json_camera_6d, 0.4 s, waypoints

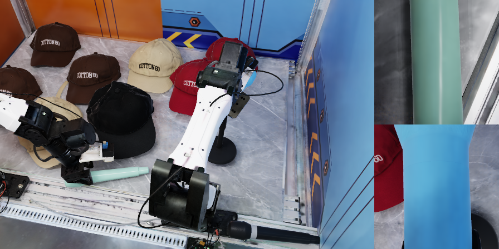R 106 -63 925, 15 7 99, 79 59 -16, 39. L -283 142 999, 29 58 76, 16 75 -64, 55. Camera 881, 0 -66 -75
{"right": {"position": [0.106, -0.063, 0.925], "rotation": [0.589, -0.808, -0.029, 0.794, 0.585, -0.165], "gripper": 0.039}, "left": {"position": [-0.283, 0.142, 0.999], "rotation": [0.943, -0.309, -0.126, 0.161, 0.751, -0.641], "gripper": 0.055}}

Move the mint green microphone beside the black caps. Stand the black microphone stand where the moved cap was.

{"right": {"position": [0.078, -0.067, 0.908], "rotation": [0.406, -0.914, 0.000, 0.913, 0.405, 0.052], "gripper": 0.018}, "left": {"position": [-0.284, 0.100, 0.952], "rotation": [0.925, -0.234, -0.300, 0.032, 0.833, -0.552], "gripper": 0.056}}
